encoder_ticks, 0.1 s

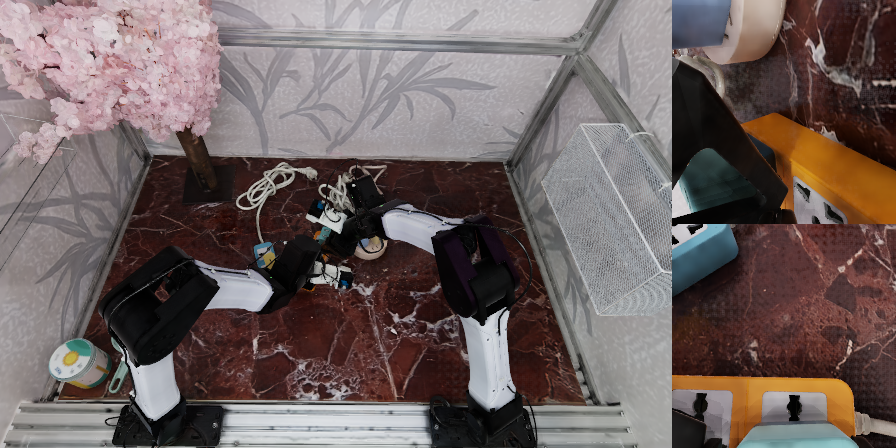R joints 28 124 85 -20 -28 -37, 414 7 52, 18 62 -76, 96 -29 -1, 56. L joints -42 108 48 22 -16 78, 372 32 56, 74 -30 -60, -56 22 -80, 0. Camera -94 1 854, 57 -2 -82, 0 -100 2
2368,3464,3016,1824,1735,1631,56,1575,3272,2589,2298,1867,2932,0

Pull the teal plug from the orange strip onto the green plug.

2369,3464,3022,1821,1750,1633,57,1577,3282,2589,2302,1871,2940,0
